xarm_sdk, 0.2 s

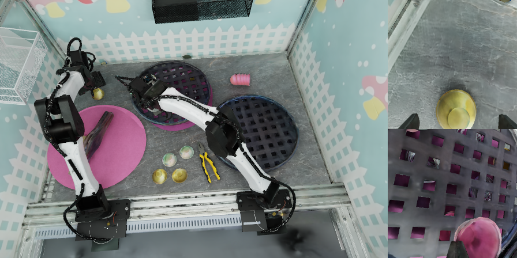R 398 45 124, 58 -15 -80, 29 -88 37, 2. L 553 402 65, 46 22 -86, 43 -90 0, 78. Camera -139 -50 899, 46 -1 -89, -6 -100 -2
right.set_servo_cartesian([398.3, 44.7, 123.9, 155.2, -27.8, 30.6])
right.set_gripper_position(20)
left.set_servo_cartesian([553.0, 402.3, 64.7, -179.8, -30.9, 25.5])
left.set_gripper_position(713)

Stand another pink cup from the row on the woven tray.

right.set_servo_cartesian([403.1, 41.3, 108.3, 150.9, -26.5, 32.0])
right.set_gripper_position(0)
left.set_servo_cartesian([553.0, 402.4, 64.8, -179.9, -30.9, 25.5])
left.set_gripper_position(723)
